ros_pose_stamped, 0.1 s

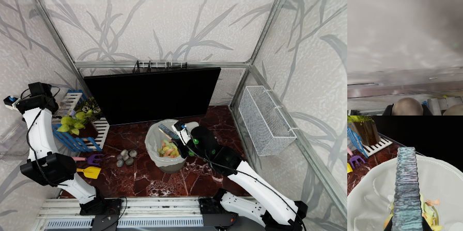R 212 -79 336, 60 64 -48, 73 -69 0, 23. L 297 588 370, 5 83 -56, 100 -7 -2, 28. Camera -122 -65 894, 65 -1 -76, -1 -100 0
right_pose: {position: {x: 0.2120, y: -0.0785, z: 0.3359}, orientation: {x: -0.789, y: -0.340, z: -0.469, w: 0.204}}
right_gripper: {position: 0.0229}
left_pose: {position: {x: 0.2968, y: 0.5882, z: 0.3697}, orientation: {x: -0.650, y: -0.597, z: -0.337, w: 0.327}}
left_gripper: {position: 0.0276}

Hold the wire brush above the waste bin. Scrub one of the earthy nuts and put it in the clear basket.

right_pose: {position: {x: 0.2119, y: -0.0786, z: 0.3358}, orientation: {x: -0.789, y: -0.341, z: -0.469, w: 0.203}}
right_gripper: {position: 0.0000}
left_pose: {position: {x: 0.2995, y: 0.5864, z: 0.3631}, orientation: {x: -0.660, y: -0.596, z: -0.330, w: 0.316}}
left_gripper: {position: 0.0408}
